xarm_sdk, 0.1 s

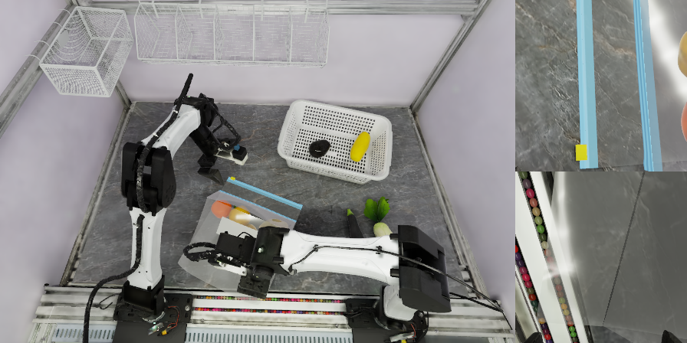R 73 43 85, 2 13 -99, 98 -19 0, 71. L 387 132 87, -24 -46 -85, -91 42 3, 95. Camera -87 29 845, 53 1 -85, 3 -100 0
right.set_servo_cartesian([73.0, 42.7, 85.3, -179.8, -7.8, 79.0])
right.set_gripper_position(631)
left.set_servo_cartesian([387.1, 132.5, 87.2, 178.2, -31.5, -113.9])
left.set_gripper_position(842)

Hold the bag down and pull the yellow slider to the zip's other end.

right.set_servo_cartesian([78.4, 18.2, 114.7, -180.2, -8.9, 79.6])
right.set_gripper_position(643)
left.set_servo_cartesian([397.5, 126.0, 110.7, 184.0, -33.0, -116.5])
left.set_gripper_position(847)
